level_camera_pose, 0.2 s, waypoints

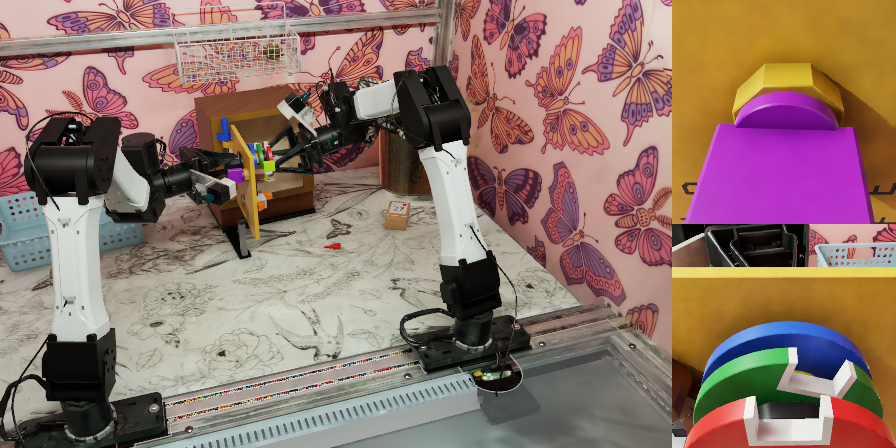R -128 505 1119, -92 23 -31, -32 -1 95, 75. L -211 504 1089, 81 -1 59, 0 100 2, 29. Camera 715, 0 51 86, 100 0 0
R468626530408523469468499595075 L447626522581499559500600502029

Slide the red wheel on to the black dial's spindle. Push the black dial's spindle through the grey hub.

R468626530408523469468500595082 L446626522581500558500600501042
